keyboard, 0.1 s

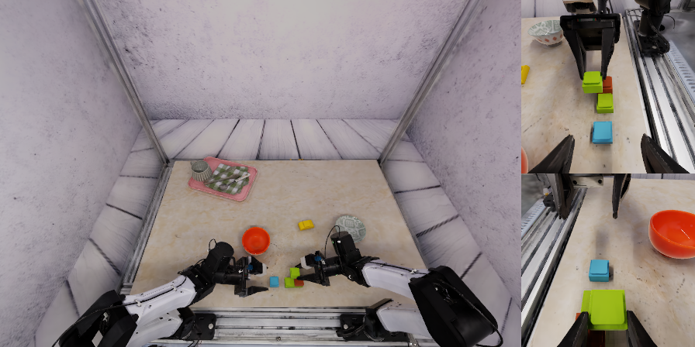R 135 828 249, -89 46 -3, -4 -1 100, 31. L 6 796 220, 90 44 3, 1 5 -100, 59. Camera 895, 0 76 65, 100 0 0

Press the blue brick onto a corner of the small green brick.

R> x31 L> a1 f8 w1 k1 j1
